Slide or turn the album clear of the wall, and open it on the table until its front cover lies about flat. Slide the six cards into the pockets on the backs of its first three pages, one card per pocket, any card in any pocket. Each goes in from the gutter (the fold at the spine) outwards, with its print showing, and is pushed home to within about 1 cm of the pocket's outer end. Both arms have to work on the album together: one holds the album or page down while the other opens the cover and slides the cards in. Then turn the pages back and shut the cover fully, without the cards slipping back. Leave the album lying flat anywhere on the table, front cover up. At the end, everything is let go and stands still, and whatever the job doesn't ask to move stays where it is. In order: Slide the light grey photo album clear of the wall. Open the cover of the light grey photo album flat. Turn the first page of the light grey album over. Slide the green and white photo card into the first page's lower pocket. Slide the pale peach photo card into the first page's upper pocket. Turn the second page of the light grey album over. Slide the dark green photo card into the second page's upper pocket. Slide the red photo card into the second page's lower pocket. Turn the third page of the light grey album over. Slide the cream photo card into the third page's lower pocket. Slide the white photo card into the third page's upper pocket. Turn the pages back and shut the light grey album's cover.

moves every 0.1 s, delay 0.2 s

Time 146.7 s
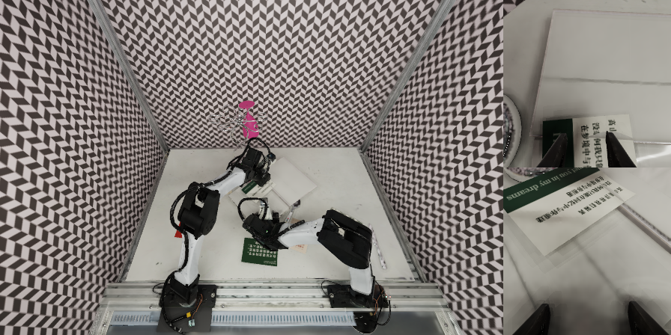C551 R513713355499556583600492506065 L516701396547576544568500427036

R492512488493493499500 L498513497497499503500
R492512488493493499500 L498505498
R492512488493493499500
R492512488493493499500
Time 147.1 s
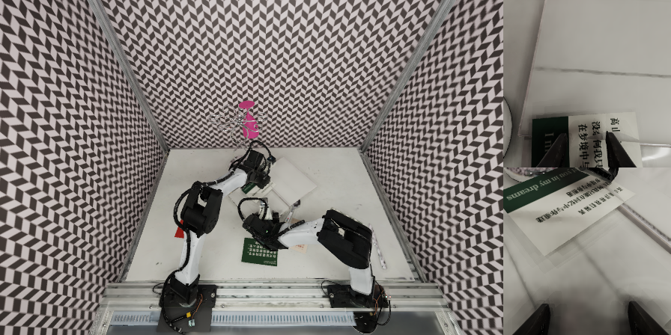C551 R513713355499556583600492506065 L516706395544579542569500428036

R492512488493493499500
R492512488493493499500
R492512488493493499500 L501502501
R492512488493493499500 L502504502
R492512488493493499500 L503506503
R492512488493493499500 L504508504
R492512488493493499500 L504508505
R492512488493493499500 L504505505
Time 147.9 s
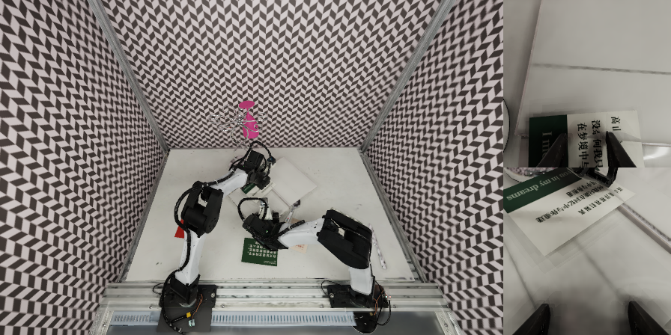C551 R513713355499556583600492506065 L516708395543580541569499428036

R492512488493493499500 L503507504
R492512488493493499500 L502508504
R492512488493493499500 L502508503
R492512488493493499500 L502508502
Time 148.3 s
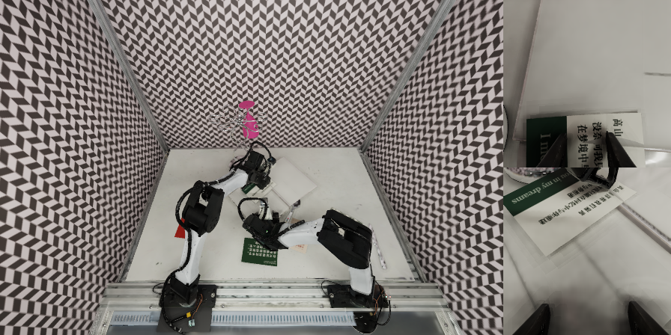C551 R513713355499556583600492506065 L516709396544580541569500428036

R492512488493493499500 L501508501
R492512488493493499500 L501508501
R492512488493493499500 L500508500
R492512488493493499500 L500508499
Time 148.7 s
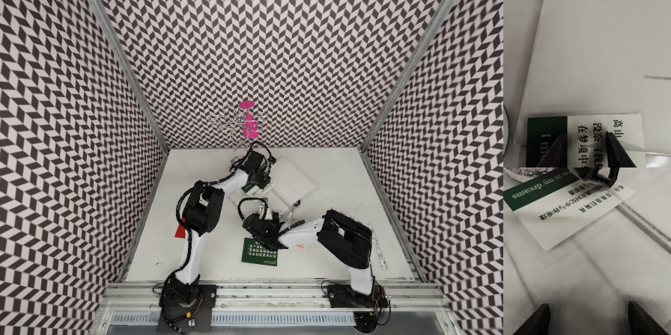C551 R513713355499556583600492506065 L517708397544579542569500428036

R492512488493493499500 L499508497
R492512488493493499500 L498508496
R492512488493493499500 L498508496
R492512488493493499500 L498507496
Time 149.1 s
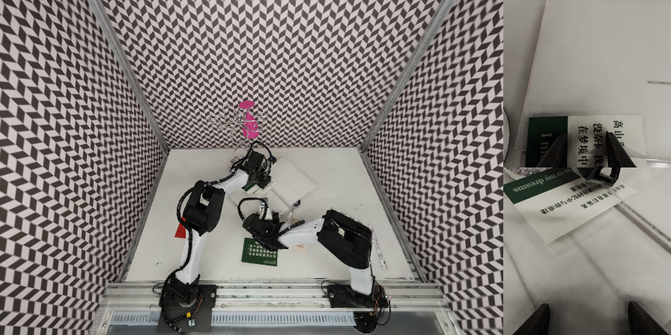C551 R513713355499556583600492506065 L517709398545578544569501428036

R492512488493493499500 L498507496
R492512488493493499500 L498507496
R492512488493493499500 L498507496
R492512488493493499500 L499507497498501501500
R492512488493493499500 L499507498498503501500
R492512488493493499500 L500507499498504501500
R492512488493493499500 L500507500498505501500
R492512488493493499500 L500507498498506502500
R492512488493493499500 L500507496497506502500
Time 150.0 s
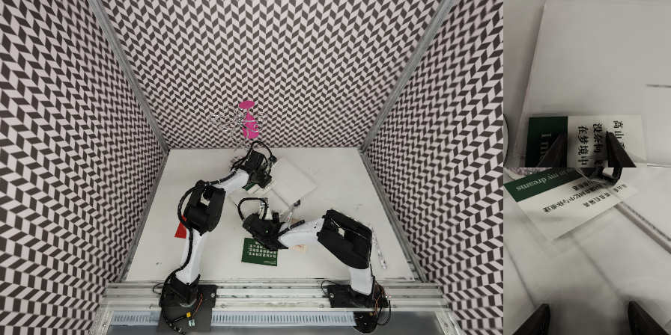C551 R513713355499556583600492506065 L518709398546578543568500427036

R492512488493493499500 L498507495497505502500
R492512488493493499500 L497507495497504502500
R492512488493493499500 L497501495499503501500
R492512488493493499500 L498495496
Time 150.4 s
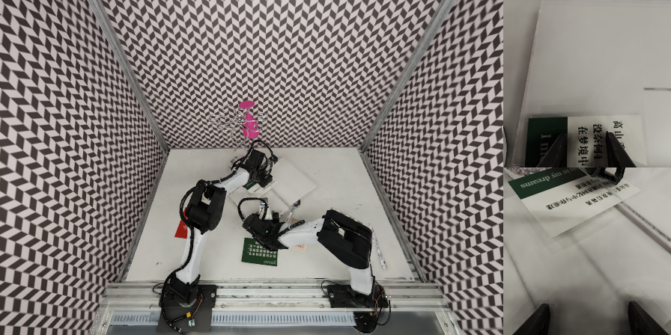C551 R513713355499556583600492506065 L519709399548578541566500425036

R492512488493493499500 L498487496501502500500
R492512488493493499500 L498479497503502499500
R492512488493493499500 L499465498505502498500
R492512488493493499500 L499452499508502497500
R492512488493493499500 L499452499508502497500
R492512488493493499500 L499454500508502496500
R492512488493493499500 L501454503509502495500
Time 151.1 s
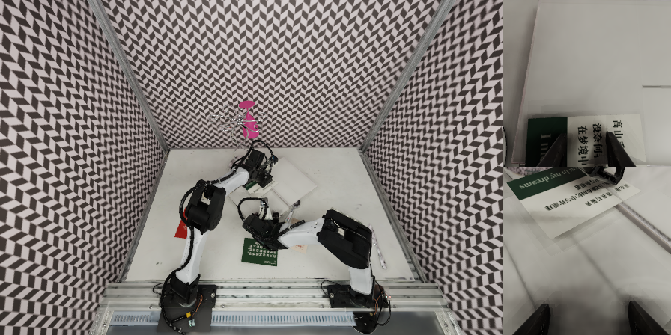C551 R513713355499556583600492506065 L519708398547579540565500424036

R492512488493493499500 L502454505510502495500
R492512488493493499500 L502453506510502495500
R492512488493493499500 L503453506510502495500
R492512488493493499500 L503455506510502495500
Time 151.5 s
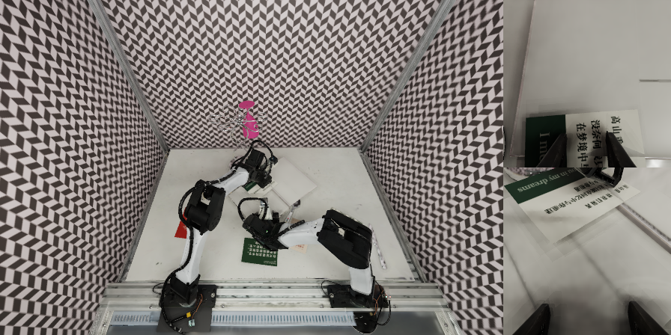C551 R513713355499556583600492506065 L518708397546580539565499424036

R492512488493493499500 L503459507510501495500
R492512488493493499500 L503470507508501496500
R492512488493493499500 L502484506505500497500
R492512488493493499500 L502496505
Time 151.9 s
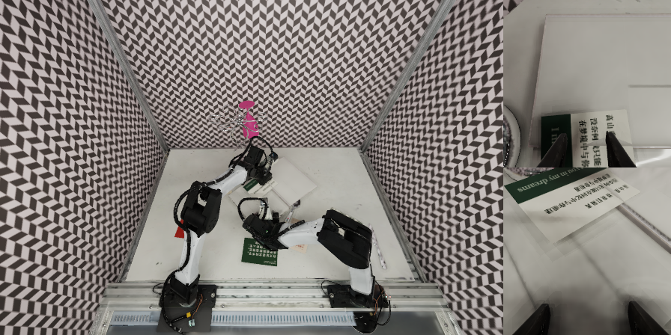C551 R513713355499556583600492506065 L519699397549576543564502423036

R492512488493493499500 L501501503
R492512488493493499500 L500502503
R492512488493493499500 L500503502
R492512488493493499500 L500503501
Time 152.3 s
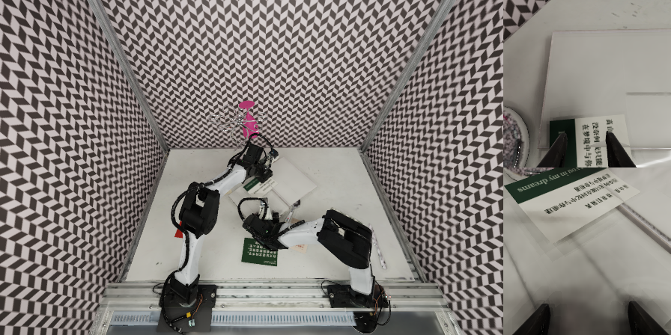C551 R513713355499556583600492506065 L519696398551574545564503423036

R492512488493493499500 L500504500
R492512488493493499500 L500504500
R492512488493493499500 L500504500
R492512488493493499500 L500504500
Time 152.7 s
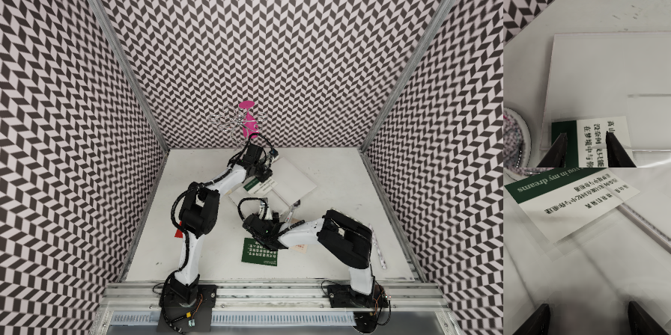C551 R513713355499556583600492506065 L519696399551573546564504423036

R492512488493493499500 L500504499
R492512488493493499500 L500504499
R492512488493493499500 L489500491498500498482
R492512488493493499500 L478495482498500495482
R492512488493493499500 L477492481498500495490
R492512488493493499500 L475477481504500492481
R492512488493493499500 L478468482510501490481
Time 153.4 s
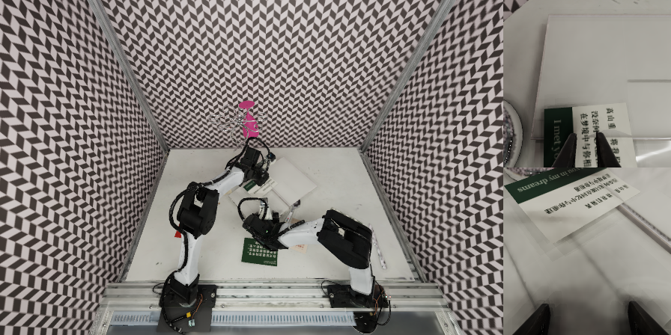C551 R513713355499556583600492506065 L514701395550576541564499423019

R492512488493493499500 L474472475510502490494
R492512488493493499500 L483475485509502492500
R492512488493493499500 L483478487510502492500
R492512488493493499500 L481482484511502492500
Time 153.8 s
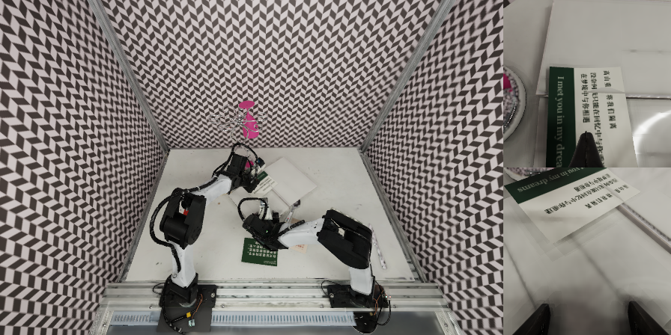C551 R513713355499556583600492506065 L504699386554572543566496425000

R492512488493493499500 L473487474510502492500
R492512488493493499500 L480482483510502494500
R492512488493493499500 L484481488511503493500
R492512488493493499500 L486484488512504493500
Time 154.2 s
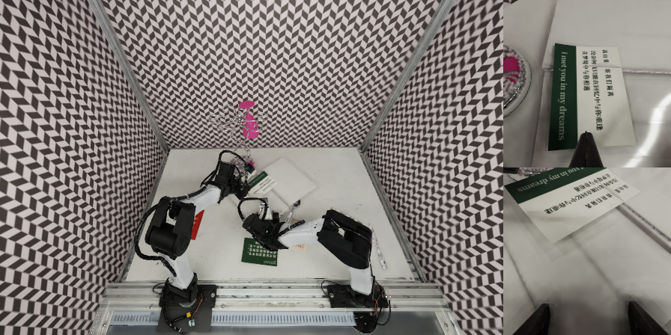C551 R513713355499556583600492506065 L496699379558567547566495425000

R492512488493493499500 L480492481511503492500
R492512488493493499500 L477493479511503492500
R492512488493493499500 L480494481511503493500
R492512488493493499500 L484495485510504495500
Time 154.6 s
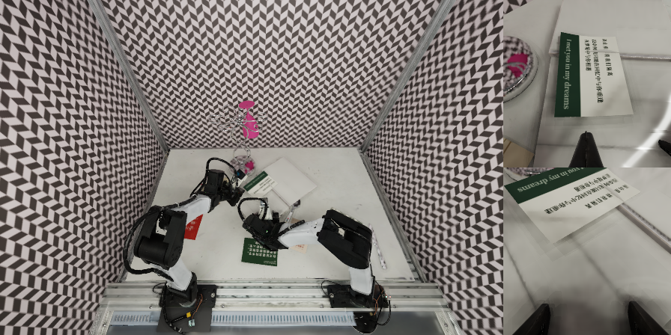C551 R513713355499556583600492506065 L488700373561561550566495425000

R492512488493493499500 L488497487509504496500
R492512488493493499500 L490497490508504497500
R492512488493493499500 L494494493508504498500
R492512488493493499500 L501494499507504499500
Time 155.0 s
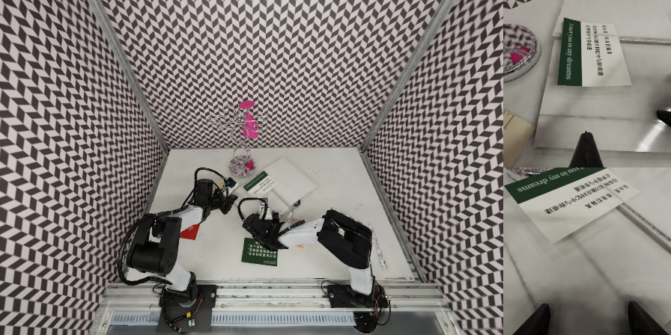C551 R513713355499556583600492506065 L481703368564557552566494425000

R492512488493493499500 L506495503506503500500
R492512488493493499500 L507498503505503500500
R492512488493493499500 L508503503503502501500
R492512488493493499500 L508507503
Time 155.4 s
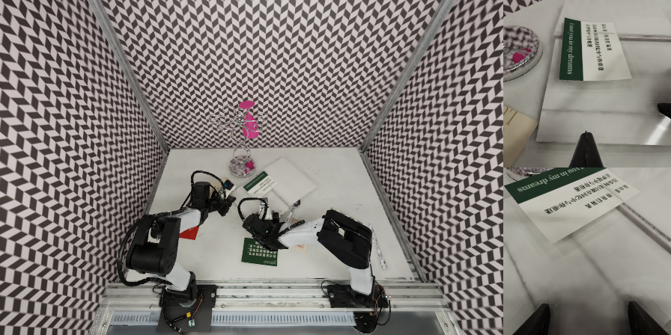C551 R513713355499556583600492506065 L480703367565554554566497425000

R492512488493493499500 L509508503500502502500
R492512488493493499500 L508507504
R492512488493493499500 L506505505500500503500
R492512488493493499500 L504500506
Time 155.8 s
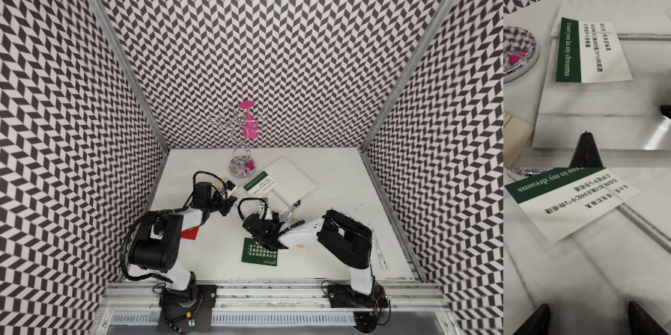C551 R513713355499556583600492506065 L481706368566554553564497424000

R492512488493493499500 L503497507
R492512488493493499500 L503496506
R492512488493493499500 L503497505
R492512488493493499500 L503497505
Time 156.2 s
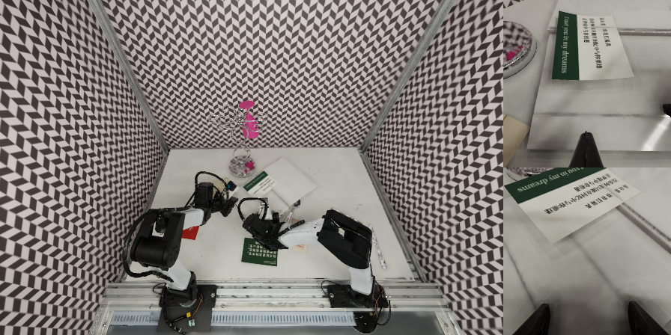C551 R513713355499556583600492506065 L482707368565555552565497424000

R492512488493493499500 L503497505
R492512488493493499500 L502497504
R492512488493493499500
R492512488493493499500
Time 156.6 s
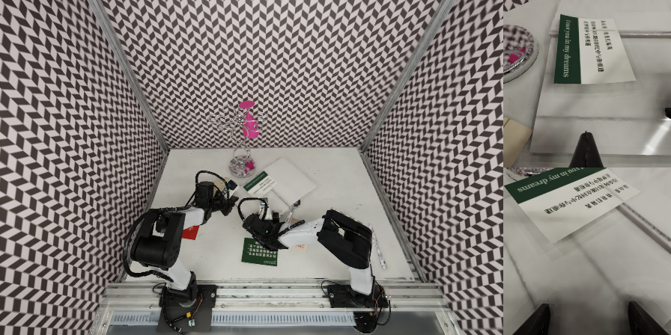C551 R513713355499556583600492506065 L482706369564555553565498424000

R492512488493493499500
R492512488493493499500 L500502499
R492512488493493499500
R492512488493493499500
R492512488493493499500
R492512488493493499500
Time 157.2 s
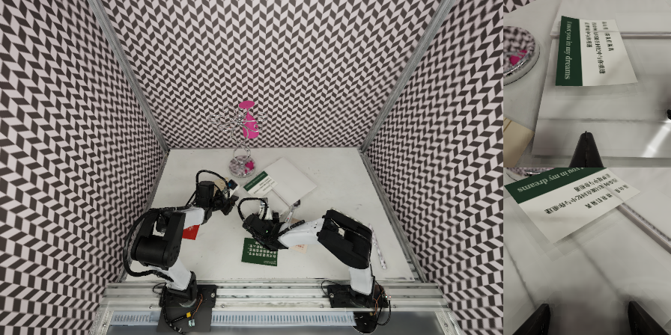C551 R513713355499556583600492506065 L483706369564555554565499424000

R492512488493493499500
R492512488493493499500 L506505502499500501500
R492512488493493499500 L512511504498501502500
R492512488493493499500 L516513508497500503500
R492512488493493499500 L514511511497499503500
R492512488493493499500 L508505510498498503500
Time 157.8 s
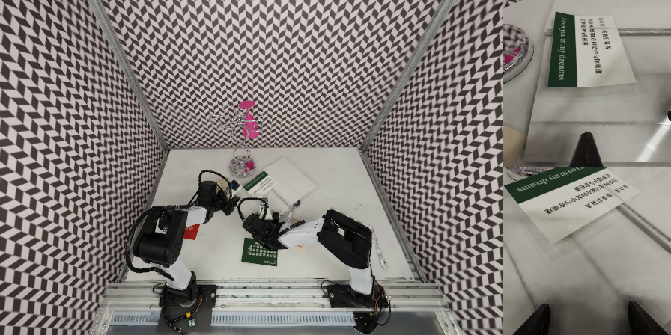C551 R513713355499556583600492506065 L485709370564557551563499423000

R492512488493493499500 L506503510498497502500
R492512488493493499500 L505504507497497502500
R492512488493493499500 L506505506496497502500
R492512488493493499500 L504505504496498501500
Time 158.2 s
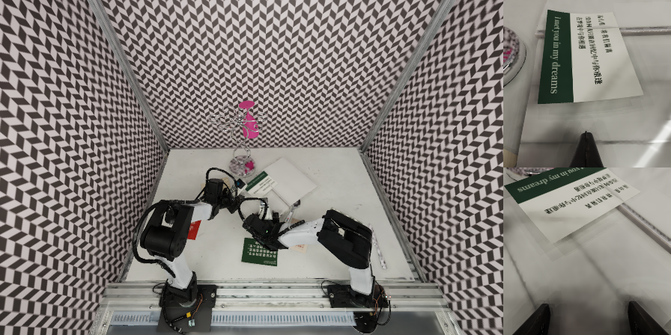C551 R513713355499556583600492506065 L489710373562560551563501422000

R492512488493493499500 L503504505497498500500
R492512488493493499500 L503504505497498500500
R492512488493493499500 L505503505497498499500
R492512488493493499500 L505502504498498499500
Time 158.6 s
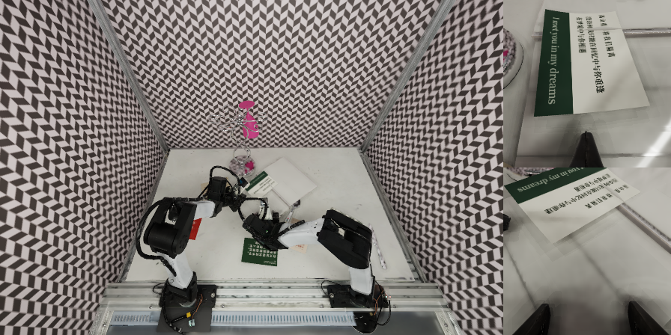C551 R513713355499556583600492506065 L491711375561561550563501422000

R492512488493493499500 L503501502498497499500
R492512488493493499500 L500501501498497499500
R492512488493493499500 L499500501498498499500
R492512488493493499500
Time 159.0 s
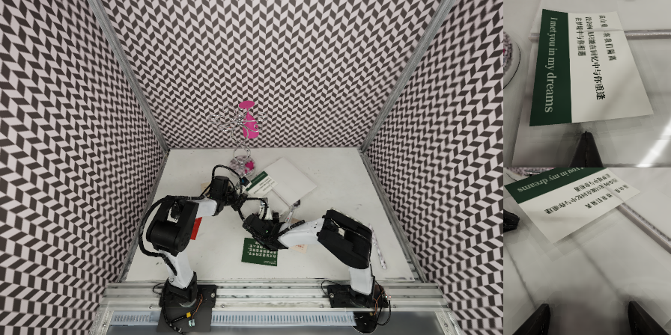C551 R513713355499556583600492506065 L493712375561562549563500422000

R492512488493493499500
R492512488493493499500
R492512488493493499500
R492512488493493499500
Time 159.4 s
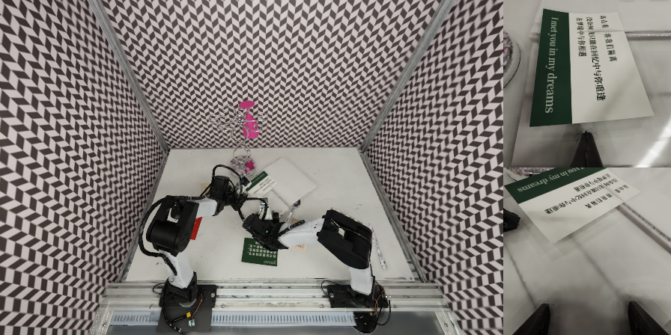C551 R513713355499556583600492506065 L493712376561562549563499423000

R492512488493493499500
R492512488493493499500
R492512488493493499500
R492512488493493499500
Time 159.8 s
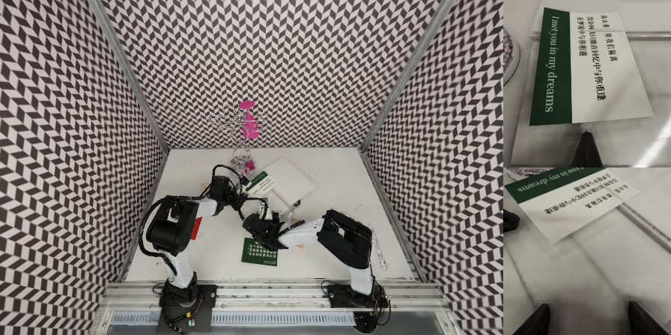C551 R513713355499556583600492506065 L493712376561562549564498423000

R492512488493493499500
R492512488493493499500 L503500502
R492512488493493499500 L505500503
R492512488493493499500 L506500505
R492512488493493499500 L506500506
R492512488493493499500 L507500506
R492512488493493499500 L506501507
R492512488493493499500 L507501508
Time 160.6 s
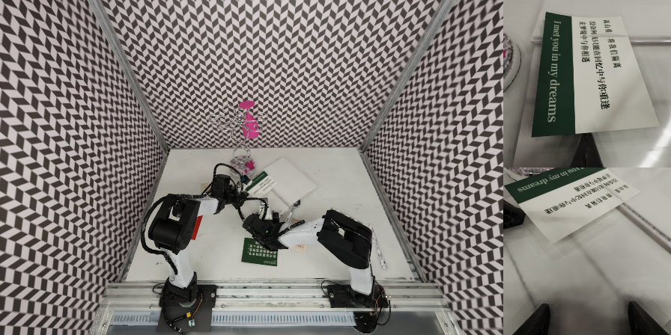C551 R513713355499556583600492506065 L494712378561562549564498423000

R492512488493493499500 L507501510
R492512488493493499500 L508500510
R492512488493493499500 L507500509
R492512488493493499500 L506500507
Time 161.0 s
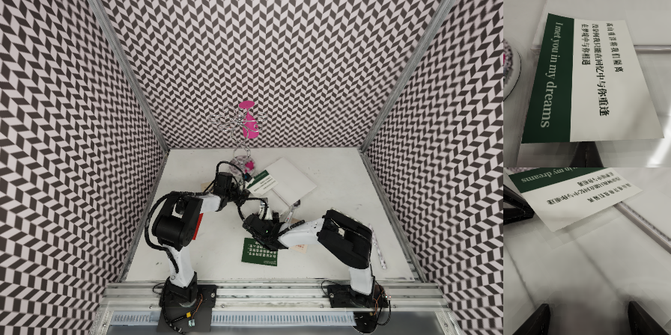C551 R513713355499556583600492506065 L496712381561562549564498423000

R492512488493493499500 L504501504
R492512488493493499500 L505502504
R492512488493493499500 L506501504
R492512488493493499500 L507501506
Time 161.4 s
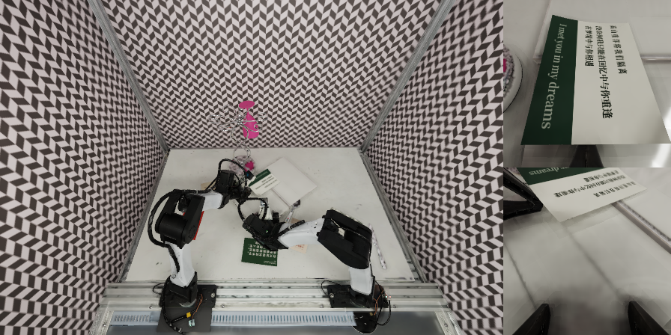C551 R513713355499556583600492506065 L498712383561562549564498423000

R492512488493493499500 L506500504
R492512488493493499500 L503501503
R492512488493493499500 L502501500
R492512488493493499500
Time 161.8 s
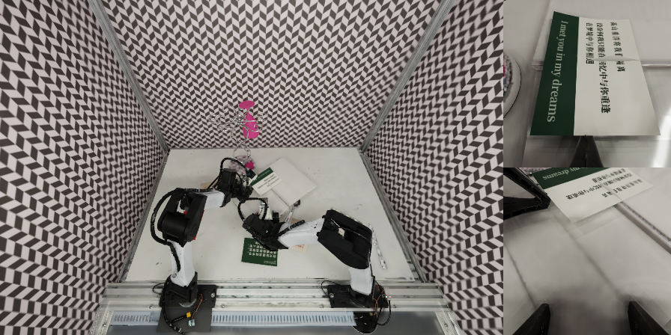C551 R513713355499556583600492506065 L499712385561562549564498423000

R492512488493493499500
R492512488493493499500
R492512488493493499500
R492512488493493499500
R492512488493493499500
